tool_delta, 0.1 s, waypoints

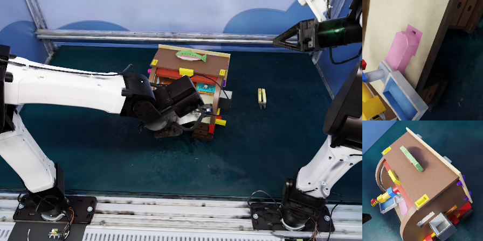R 249 359 594, -76 46 46, 65 42 64, 32. L -26 539 511, 15 72 68, 13 67 -73, 0. Camera 686, 0 74 68, 100 0 0

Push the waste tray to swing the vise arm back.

R516483507531514522501 L512503505502502503500
